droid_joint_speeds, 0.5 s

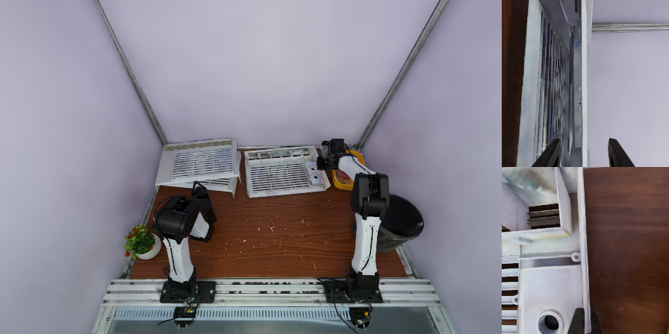R joints -2 134 105 -27 -8 -1, 582 -301 47, 55 13 -83, 6 -99 -11, 5. L joints -13 112 24 88 -39 -90, 405 317 117, 90 43 -2, 2 0 100, 41. Camera -112 53 891, 63 2 -78, 0 -100 -2

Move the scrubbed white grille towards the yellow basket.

[0.02, -0.01, -0.01, 0.00, 0.02, -0.01, 0.57, 0.04, 0.04, 0.10, -0.07, 0.04, 0.00, 0.55]
